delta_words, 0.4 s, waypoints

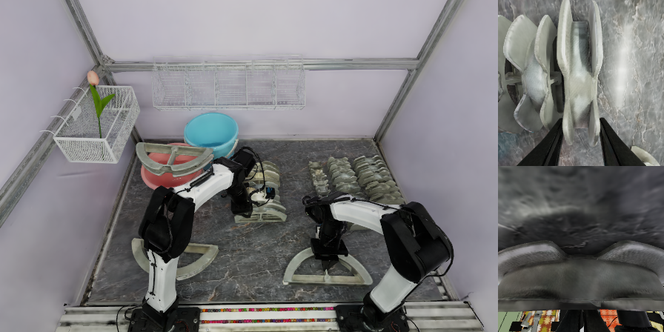R 248 835 266, -1 89 -46, 100 0 -3, 5. L -5 792 454, 26 96 0, 4 -1 -100, 45. Camera 864, 0 77 64, 100 0 0

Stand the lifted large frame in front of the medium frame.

R right 2 up 27 near 11 tipnear 3 close 5 L left 6 up 10 near 1 tipleft 1 open 1
